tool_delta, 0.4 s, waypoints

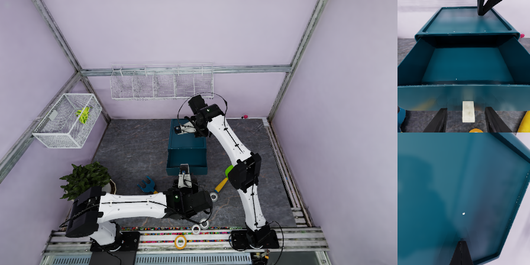R -24 665 562, -24 88 41, -22 -46 86, 0. L -61 708 338, -3 38 92, 100 0 3, 45. Camera 899, -1 77 64, 100 1 0

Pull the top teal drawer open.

R500497495503499500500 L497498489500500500501
